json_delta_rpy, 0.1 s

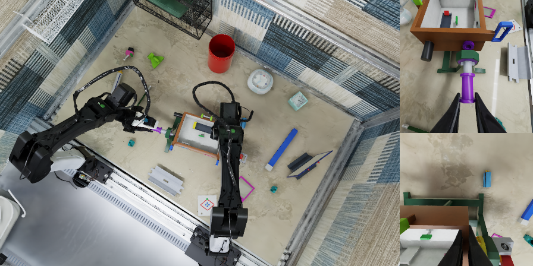R 383 -106 129, 20 6 -98, 25 -97 -1, 9. L 254 152 112, 17 -67 -73, -97 -24 -1, 24. Camera 163 -126 1189, 16 9 -98, 53 -85 0

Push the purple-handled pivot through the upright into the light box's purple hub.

{"right": {"grip": 0.00}, "left": {"position": {"x": -0.3, "y": 0.5, "z": 0.0}, "grip": 0.01}}
